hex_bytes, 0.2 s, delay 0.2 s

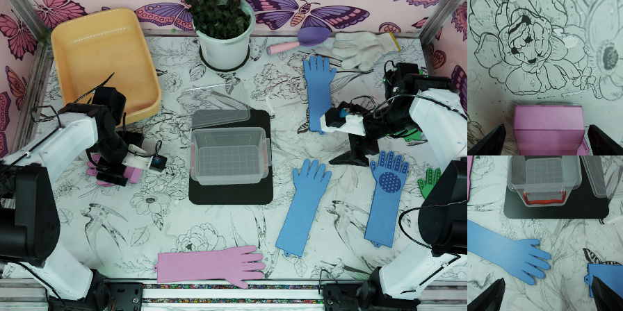R 233 737 333, -64 76 -2, -3 0 100, 91. L -254 831 305, 9 100 -3, -24 0 -97, 86. Camera 864, 1 93 38, 100 -1 0

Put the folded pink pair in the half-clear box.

8008008008008008000007FB7FE84A8008008000F4
